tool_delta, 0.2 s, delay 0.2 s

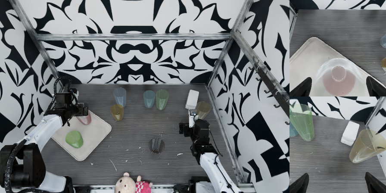R 261 763 438, 4 48 88, 99 -16 4, 90. L -373 758 521, -3 73 68, 100 1 3, 89. Camera 919, 1 78 63, 100 -1 0

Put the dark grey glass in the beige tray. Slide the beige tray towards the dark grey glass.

R485428393548476483500 L460530435485491516497
